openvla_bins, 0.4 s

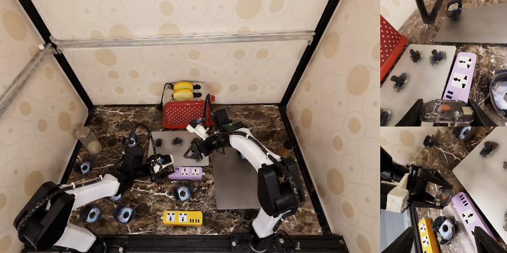R 2 106 830, -80 40 44, 41 -17 90, 76. L -89 172 882, 76 -2 65, 32 88 -35, 57. Camera 903, -3 -61 -79

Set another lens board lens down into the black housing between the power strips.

104 138 135 114 125 124 206 140 131 114 142 124 122 125
